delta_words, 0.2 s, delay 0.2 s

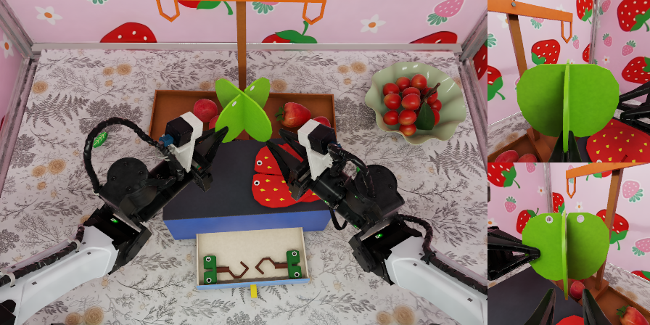R 55 618 333, -71 1 71, 71 1 71, 29. L -46 613 348, 70 -2 72, 72 0 -70, 3. Camera 867, -1 90 43, 100 1 0

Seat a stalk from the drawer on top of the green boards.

R right 16 down 3 near 59 tipnear 3 ccw 6 tipright 13 open 5 L right 0 tipaway 0 close 3
